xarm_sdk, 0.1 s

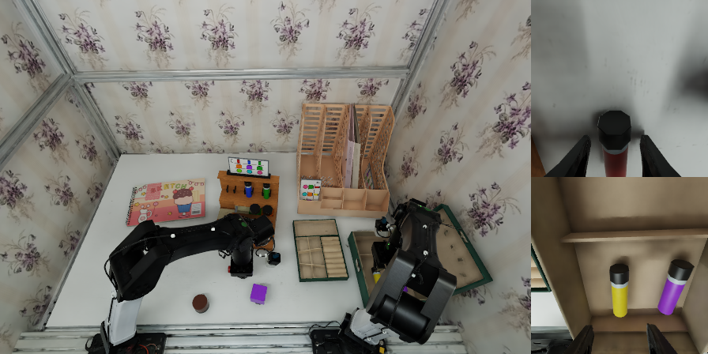R 180 -430 89, -10 1 -99, -1 -100 -1, 45. L 214 -8 18, -1 1 -100, -100 1 1, 45. Camera -127 -76 873, 65 -1 -76, -2 -100 0
right.set_servo_cartesian([180.4, -430.4, 88.8, -179.6, 5.8, -0.5])
right.set_gripper_position(429)
left.set_servo_cartesian([214.2, -8.2, 18.0, 179.6, 0.6, -90.5])
left.set_gripper_position(431)

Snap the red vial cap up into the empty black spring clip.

right.set_servo_cartesian([180.2, -430.4, 88.5, -179.6, 5.8, -0.6])
right.set_gripper_position(438)
left.set_servo_cartesian([214.4, -9.0, 18.0, 179.6, 0.6, -91.0])
left.set_gripper_position(1)
